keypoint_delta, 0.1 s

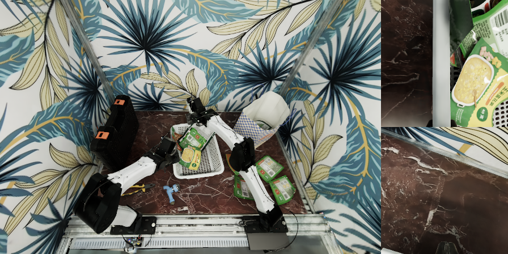R 17 737 666, -27 72 64, 91 -1 40, 0. L -73 785 415, 24 82 52, 93 -35 12, 10. Camera 880, 2 78 62, 100 -2 0

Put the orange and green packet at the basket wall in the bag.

R499504502497500500497500500 L500500500490504499509497502
